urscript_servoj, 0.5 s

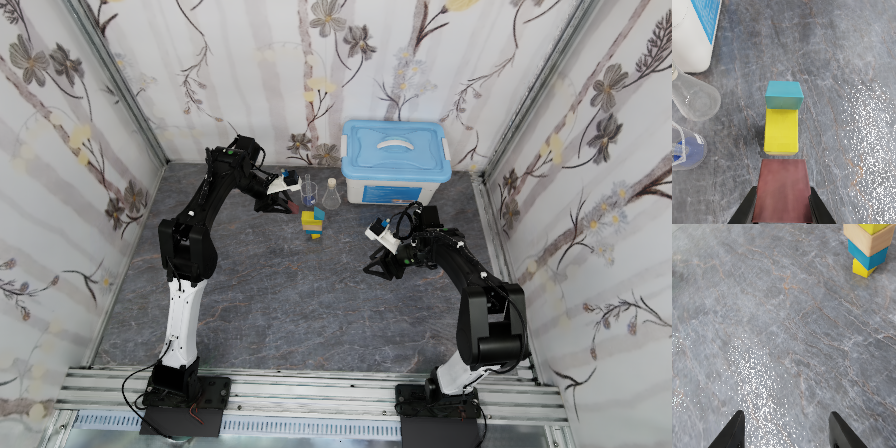R joints 6 95 63 -44 -50 -46, 311 -139 131, 6 77 -63, 86 -36 -35, 50. L joints -10 140 136 -77 45 74, 472 98 152, -2 -70 -72, -100 1 3, 29. Camera -112 -39 974, 54 0 -84, 3 -100 2
servoj([0.1064, 1.6589, 1.0963, -0.7638, -0.8652, -0.7953]) # right
rq_move(120) # right
servoj([-0.1791, 2.4363, 2.3779, -1.3448, 0.7907, 1.2949]) # left
rq_move(177) # left

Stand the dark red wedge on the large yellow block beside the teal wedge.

rq_move(119) # right
servoj([-0.2472, 2.4399, 2.3435, -1.2375, 0.7804, 1.2169]) # left
rq_move(206) # left
